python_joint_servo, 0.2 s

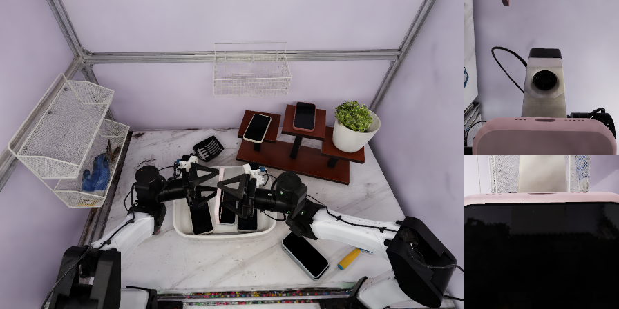R joints 44 87 48 38 -34 90, 254 77 259, 21 98 -3, -2 -3 -100, 75. L joints -8 78 37 41 70 -91, 293 101 256, 19 -98 0, 3 0 100, 88. Camera -116 57 878, 64 -1 -77, -2 -100 0
right.servo_j([0.771, 1.524, 0.836, 0.661, -0.592, 1.570])
right.gripper.move(0.075)
left.servo_j([-0.145, 1.365, 0.641, 0.723, 1.225, -1.594])
left.gripper.move(0.088)

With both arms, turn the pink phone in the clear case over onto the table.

right.servo_j([0.762, 1.525, 0.832, 0.666, -0.574, 1.571])
right.gripper.move(0.063)
left.servo_j([-0.124, 1.353, 0.639, 0.715, 1.225, -1.588])
left.gripper.move(0.089)
